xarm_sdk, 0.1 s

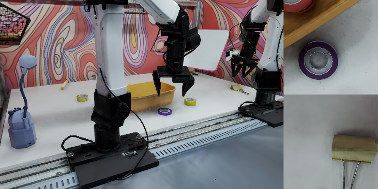R 213 -417 82, 12 10 -99, -13 -98 -12, 57. L 128 28 84, 24 -10 -97, -42 -91 -1, 80. Camera -461 437 320, 85 -42 -32, -45 -89 0
right.set_servo_cartesian([213.1, -416.9, 82.5, -173.1, -6.2, -8.0])
right.set_gripper_position(531)
left.set_servo_cartesian([127.8, 28.4, 84.4, -179.5, -14.8, -24.7])
left.set_gripper_position(736)

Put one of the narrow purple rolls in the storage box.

right.set_servo_cartesian([213.0, -416.6, 82.6, -173.0, -6.2, -7.9])
right.set_gripper_position(520)
left.set_servo_cartesian([129.4, 35.7, 80.7, -179.3, -18.4, -4.1])
left.set_gripper_position(737)
